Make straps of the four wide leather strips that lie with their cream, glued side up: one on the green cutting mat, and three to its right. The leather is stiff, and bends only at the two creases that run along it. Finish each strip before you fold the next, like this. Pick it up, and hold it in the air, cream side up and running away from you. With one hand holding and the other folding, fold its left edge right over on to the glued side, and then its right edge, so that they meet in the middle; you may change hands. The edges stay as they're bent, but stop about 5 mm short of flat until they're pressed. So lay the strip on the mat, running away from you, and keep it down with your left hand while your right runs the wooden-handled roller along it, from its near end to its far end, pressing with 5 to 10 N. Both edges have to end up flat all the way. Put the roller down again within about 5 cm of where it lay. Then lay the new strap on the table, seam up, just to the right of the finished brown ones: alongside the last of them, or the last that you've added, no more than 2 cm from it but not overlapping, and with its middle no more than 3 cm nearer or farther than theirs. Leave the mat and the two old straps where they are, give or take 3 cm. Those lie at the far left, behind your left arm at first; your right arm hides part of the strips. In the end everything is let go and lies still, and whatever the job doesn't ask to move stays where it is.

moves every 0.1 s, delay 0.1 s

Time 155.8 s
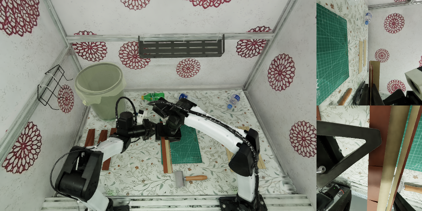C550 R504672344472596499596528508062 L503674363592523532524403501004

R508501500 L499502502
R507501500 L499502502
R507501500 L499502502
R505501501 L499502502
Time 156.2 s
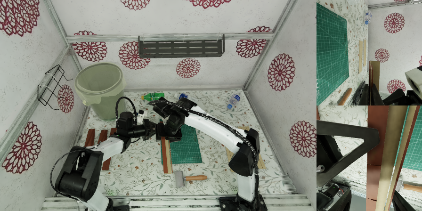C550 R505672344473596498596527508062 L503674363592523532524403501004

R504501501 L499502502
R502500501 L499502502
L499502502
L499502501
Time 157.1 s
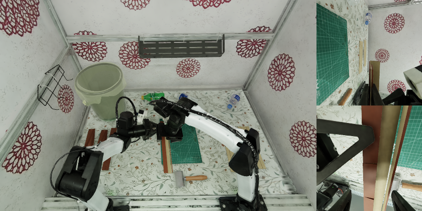C550 R506672344474596498596526508062 L503674364592524532525403501004

hold
hold
R500499500500500501488
R500498500500500501488
R498498500500500501494
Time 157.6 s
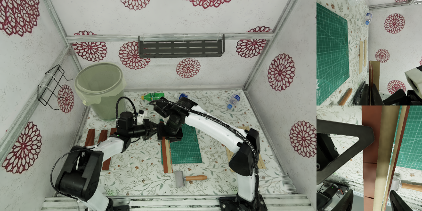C550 R506672344474597498596526508054 L503674364591524532525403501004

R495497499
R493497499
R492499498
R491503498
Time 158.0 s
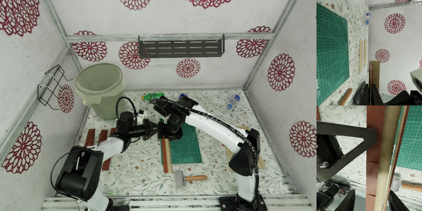C550 R506670345473596499596527508051 L503674364591524532525403501004

R490506498
R492509497498501498500
R495510495497501497500
R496510495497501497500
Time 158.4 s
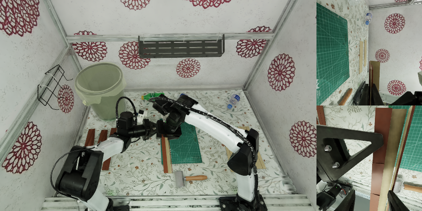C550 R504669346471596500595529509051 L503674364591524532525403501004

R497509496497501498500
R497510496498501498500
R497510496498501498500
R497509496498500498500
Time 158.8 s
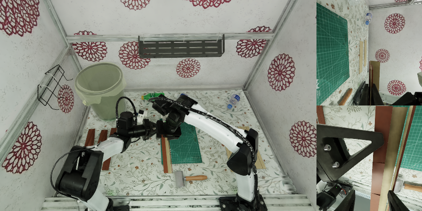C550 R504669345472596500596528508051 L503674364591524532525403501004

R498508498
R500506499
R500502500
R501500499
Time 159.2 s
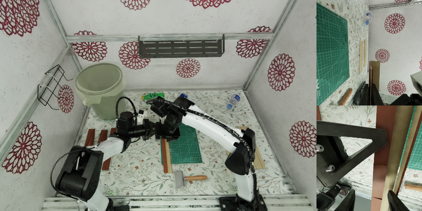C550 R503671345473596498596527507051 L503674364591524532525403501004

hold
hold
hold
hold
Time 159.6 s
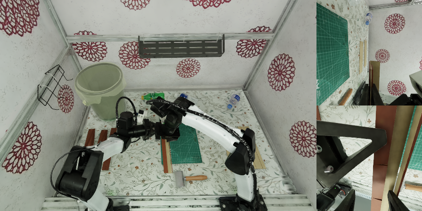C550 R503672345473596498596527507051 L503674364591524533525403501004

hold
R503492500
R505485500
R505485500
R503487501
R502493501
R501494501
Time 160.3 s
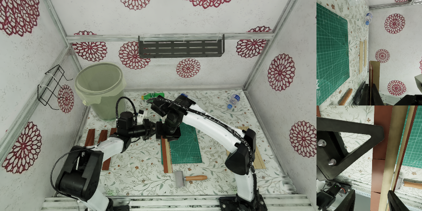C550 R504669344474597498596526507051 L503674364591524533525403501004

R499494502
R499493502
R499494502
R499497502
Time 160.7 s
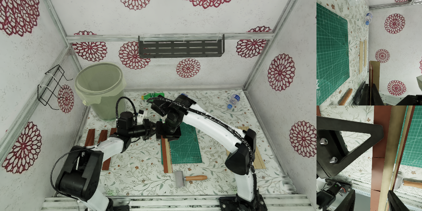C550 R504668344474596498596526507051 L503674364591524533525403501004

hold
hold
hold
R504502501500500500520
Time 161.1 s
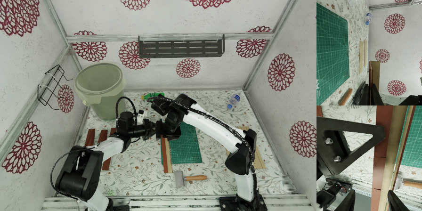C550 R504668344473596499596527508051 L503674364591524533525403501004

R507503501500501500520
R510506502500501500510
R510505501
R507499501
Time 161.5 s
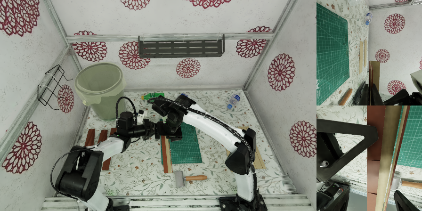C550 R506671344476597497597524507070 L503674364591524533525403501004

R502496501502500503500
R499497500502500503500
R498501500502500503500
R498503499
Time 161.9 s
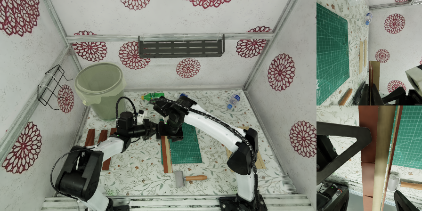C550 R507672345476597497597524507070 L503674364591524533525403501004

hold
R498495499502500503500
R499493499502500503500
R500493498502500503500
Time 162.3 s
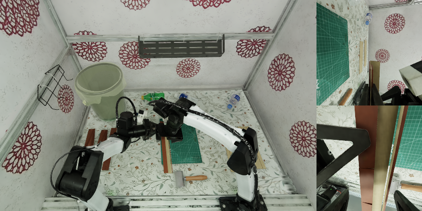C550 R506674345476597497597524507070 L503674364591524533525403501004

R500493498
R500494498
R500494498
R499497499
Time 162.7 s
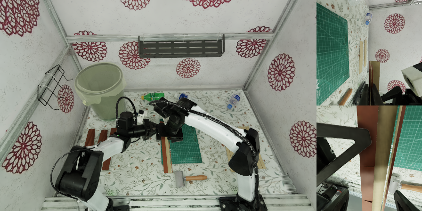C550 R507673345474596499596526507070 L503674364591524533525403501004

hold
hold
R500502499
hold
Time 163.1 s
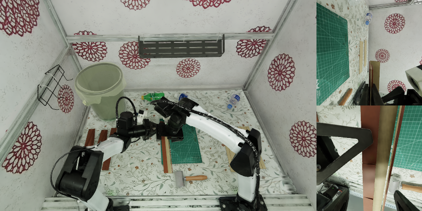C550 R506672345473596499596527508070 L503674364591524532525403501004

hold
hold
hold
R500500500499500499460
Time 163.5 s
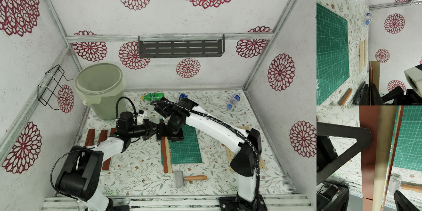C550 R507673345473596499596527508070 L503674364591524532525403501004

R500500500499500499460
R500500500499500500472
R496499501500500501491
R495499502500500502495
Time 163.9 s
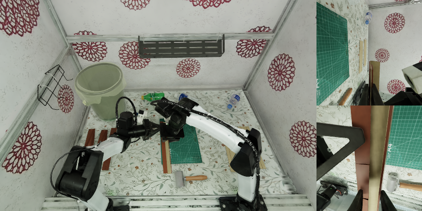C550 R508673344476597498597524506023 L503674363592524532525403501004

R493498502
R493498502
R493499502
R495501501
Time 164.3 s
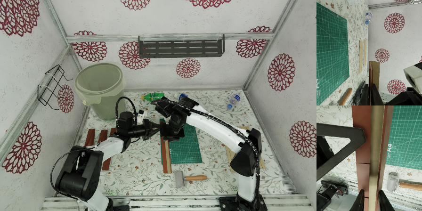C550 R508672345474597499596526507023 L503674363592524532525403501004

R497504500
R500505500
R502505499
R503505499
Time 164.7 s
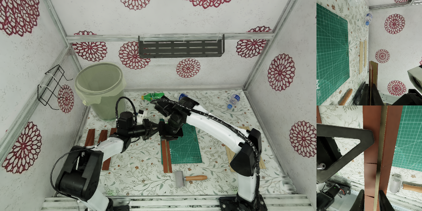C550 R506671345471596499596529507023 L503674364591524533525403501004

R504504498
R504504498
R504503498
R504503498
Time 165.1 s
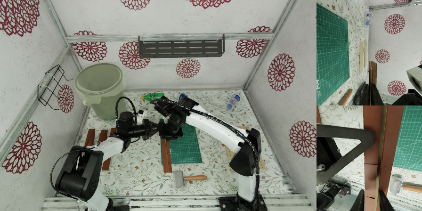C550 R506672345471596499596529507023 L503674364591524533525403501004

R504503499
R504503498
R504503498
R503502499
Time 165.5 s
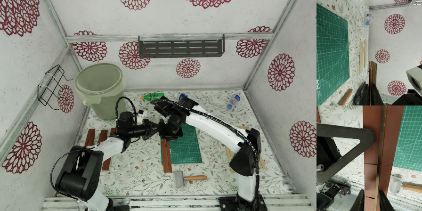C550 R506672345472596499596528507023 L503674364591524533525403501004

R503501499
hold
hold
hold
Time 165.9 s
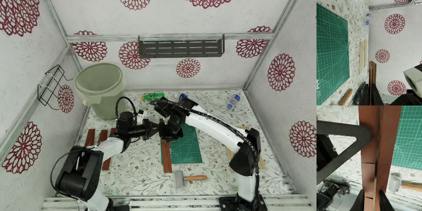C550 R506673344473596497596527507023 L503674364591524533525403501004

hold
R500502501
R499504501
R498505501
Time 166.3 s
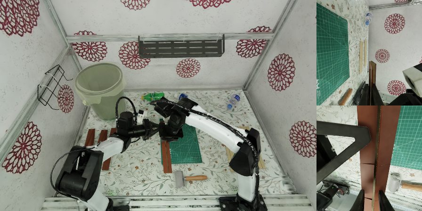C550 R507673344474597497596526507023 L503674364591524533525403502004

R496504502
R495502502 L500498501
R495501502 L500497501
R496500502 L500496501
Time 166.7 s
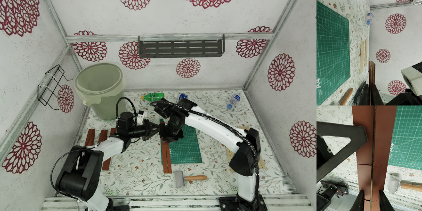C550 R507674344475597497597525506023 L503675363591525533526403502004

R496500502 L500496501
R495500502 L500497501
R496500502 L500497501
R496500502 L500497501
R496499502 L500496501
R496499501 L500496501
R496498501 L501496500
R499491501501499502540 L501496500
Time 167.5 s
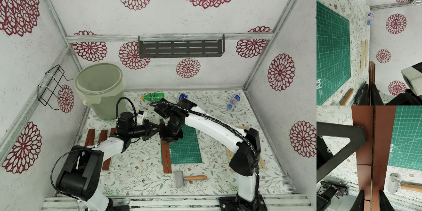C550 R507675344475597497597525506023 L502676364591525533526403502004

R503484501501499501540 L501496500
R505485500501500501529 L501497500
R507486500501500501509
R506494500 L499503501
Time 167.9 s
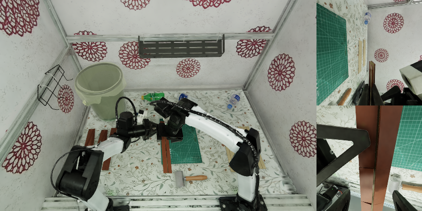C550 R506674345474596498596526507068 L503674364592523532523403501004

R505497500 L499503501
R505496500 L499503501
R503496501 L499503501
R501496501 L499503501
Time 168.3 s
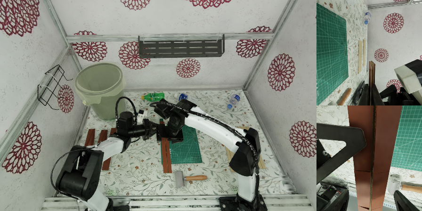C550 R507676345475597497596526506070 L503674364592523532524403502004

R501497500 L499502501
R500497500
R500497500
R500494500
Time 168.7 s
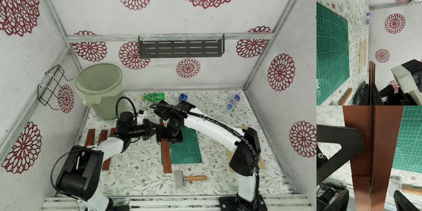C550 R506678345475597497596526507070 L503675364591524532525403502004

R501492500
R502491500
R503491499
R503491499
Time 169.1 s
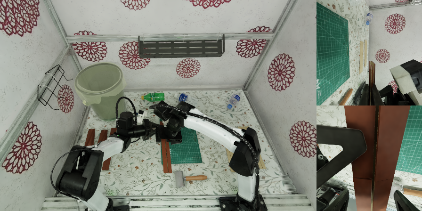C550 R506679345474597498596526507070 L503675364591524533525403502004

R503490499
R503490499
R503491499
R502491499
R501493500
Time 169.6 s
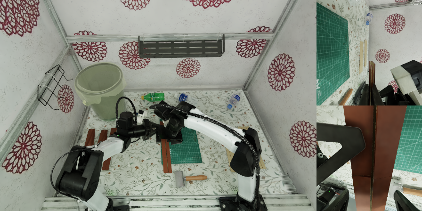C550 R506678345474596498596526507070 L503675364591524533525403502004

R500496501
hold
hold
hold
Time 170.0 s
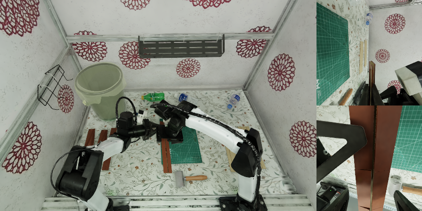C550 R507676344473596499596527507070 L503675364591524533525403502004

hold
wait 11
R500502500500500500460
R500502500500500500460
R500502500499500500479
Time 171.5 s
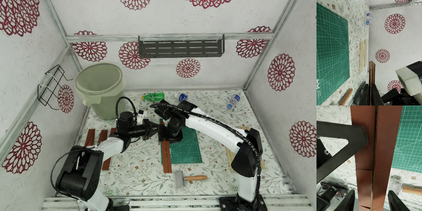C550 R506676345473596499596527507044 L503675364591524533525403502004

R501502500500500499494
R500501500500499499495
R500502499500499499495
R501502500499500500505
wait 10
L500500500500500500522
L500500500500500500522
L500500500500500500516
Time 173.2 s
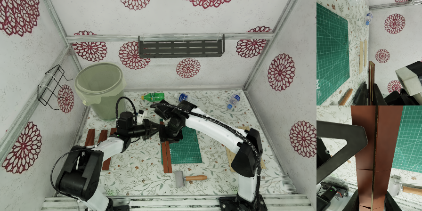C550 R507677344473596498596527507036 L503674364591524533525403501017

hold
R499498501
R499499501
R499499501 L485497498
R499499501 L471493497
R499499501 L463495500499501503500
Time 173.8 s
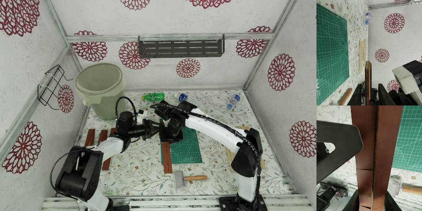C550 R507677344474596498596526507036 L501673364592523533524403501025

R499498501 L462502503498502506500
R502504507501500498500 L475516513494507513500
R505509513501500496500 L484529520491510518500
R510518523502501492500 L490540524488511521500
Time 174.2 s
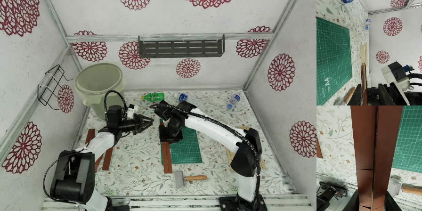C550 R506678345474597498596526507036 L491668370590527533530405496025

R514525531502501490500 L489551518484510522500
R515522528502501490500 L488550507484508519500
R516523528503501489500 L486547507485507519500
R517523529504500488500 L485545510485507520500
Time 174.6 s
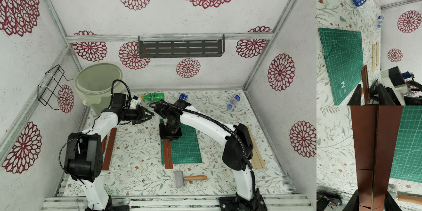C550 R509686352481598497598519506036 L490673380587544523546411497025

R515519525504500490500 L486541510487506518500
R517524526503501488500 L486543511486507519500
R518527526503501488500 L485545509484507520500
R515523524503501489500 L486541508486506519500
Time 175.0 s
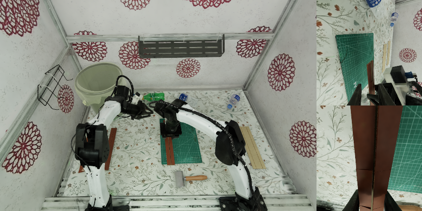C550 R512694360490600498599510506036 L488678389580558517559419497025

R516527522503500492500 L488539497486505515500
R514526521503500495500 L489534487486504512500
R512525520503500497500 L492529488488503509500
R510521514502500497500 L494526489489502506500
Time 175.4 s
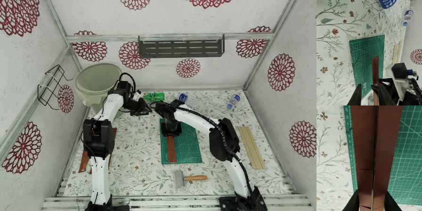C550 R515702366496600499600504506036 L486683394573568512568427498025

R508521509502500496500 L495525489490502505500
R507519505502500497500 L496524489491502504500
R507519505501500497500 L497523490491501503500
R507518504501500497500 L497522491492501503500
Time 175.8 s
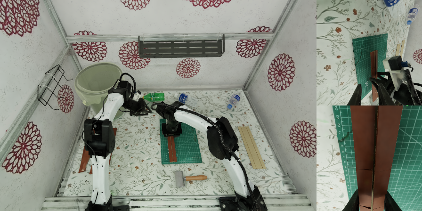C550 R516709368496600499600504506036 L485684394571569510570428499025

R506515505501501497500 L497522491492501503500
R507514504501501497500 L498519492493501503500
R507513503501501497500 L498513494495501502500
R508514502501501497500 L499505496
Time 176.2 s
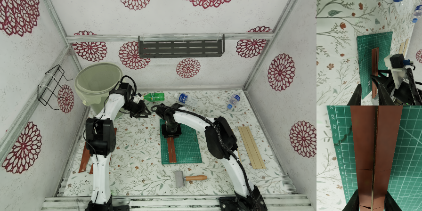C550 R515711369496600500600504507036 L484688392570571506571430502025

R508512502501501497500
R508510502501501497500
R508509502501501497500 L501498501
R508507502501501496500 L501498501
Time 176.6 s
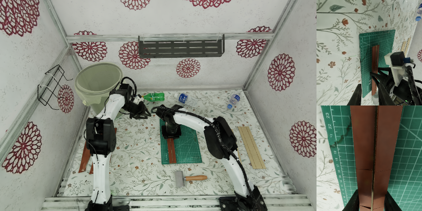C550 R515714369496600500600504507036 L484690391569572504572431503025

R508506502500501496500 L500498501
R508505502500501496500
R508504502501501497500
R507502502501501497500
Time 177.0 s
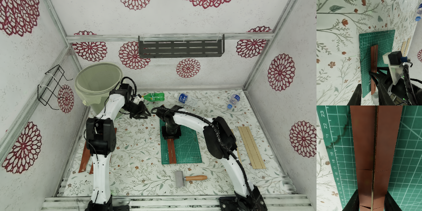C550 R516715369496600500600504507036 L484689391569572504572431503025

R507501502
R505501501
R504501499
R503501498
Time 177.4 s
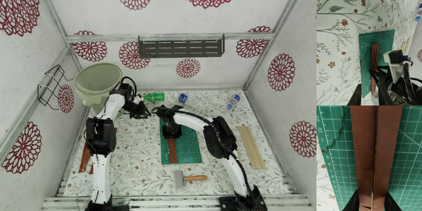C550 R517715370498600501600502506036 L484689392569572504572431503025

R502500498
hold
hold
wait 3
R499499500500500500531 L501500500500500500475
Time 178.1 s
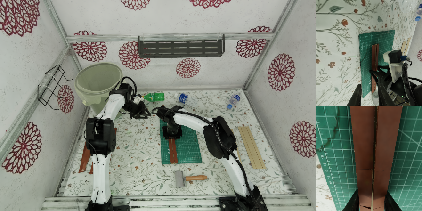C550 R518716369499600500600501506036 L484689392569572504572431503025

R499499500500500500531 L501500500500500500475
R499499500500500501518 L500500500500500500492
R498499500
R498499501
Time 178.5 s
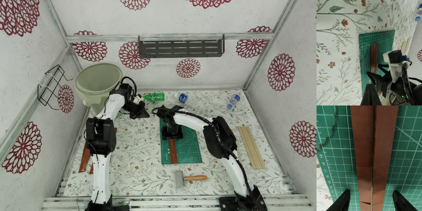C550 R518716369500600500600500506066 L484689392569572504572431503000

R498499501
R499489501
R499479500
R499469498503495503500
R500462497506490506500
R503460489508483510500
R505461483510479512500
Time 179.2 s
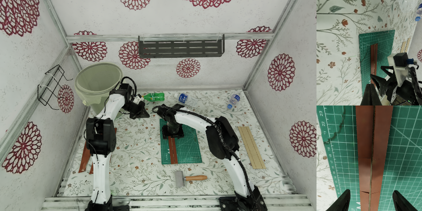C550 R519709367498600502599502512066 L484689392569572504572431503000

R504468479512476514500
R501474479513475516500
R498480478513474517500 L514503504
R495482479514473517500 L528507507
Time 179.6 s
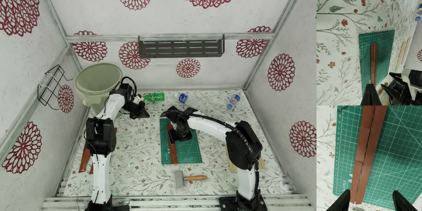C550 R526701357487599508594509533066 L485689392569572504572431502000

R490486489511479514500 L526508507
R490487488512479514500 L530515508
R492488485512478516500 L529518512498497500500
R494490485510482513500 L519515513499496500500
